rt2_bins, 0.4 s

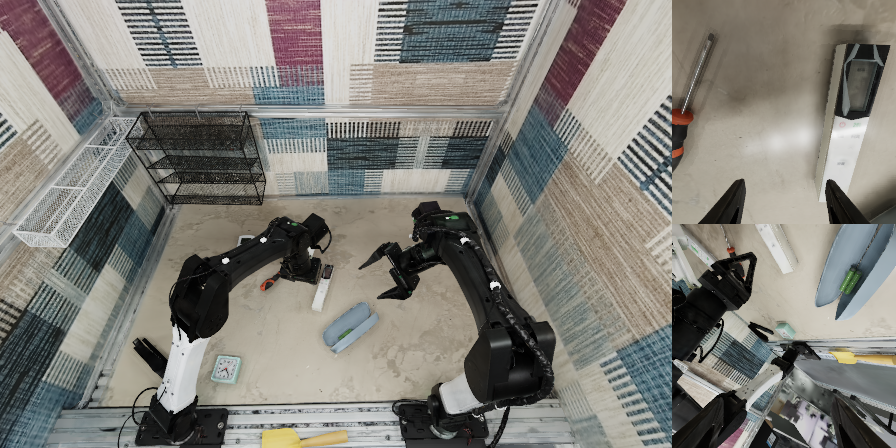R 250 -149 238, -5 74 -67, -69 -51 -52, 76. L 354 33 67, 6 -2 -100, -23 -97 1, 57. Camera -114 -61 890, 64 0 -77, -2 -100 -1

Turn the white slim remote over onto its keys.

0 128 128 128 128 128 128 46 118 110 129 127 128 123 100
